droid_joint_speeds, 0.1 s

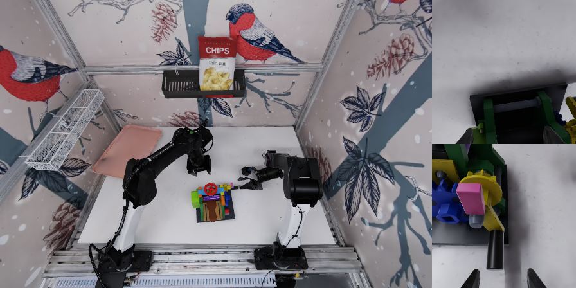R joints -3 114 65 -50 -56 -104, 310 -178 60, -5 84 -54, 99 9 4, 36. L joints -37 131 122 -79 12 -39, 340 7 111, -9 -17 -98, 5 -98 17, 60. Camera -127 -58 881, 64 0 -77, -1 -100 -1

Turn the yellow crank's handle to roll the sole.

[0.01, -0.05, -0.02, 0.02, 0.03, 0.03, 0.62, 0.00, 0.00, -0.02, 0.02, 0.02, -0.01, 0.38]
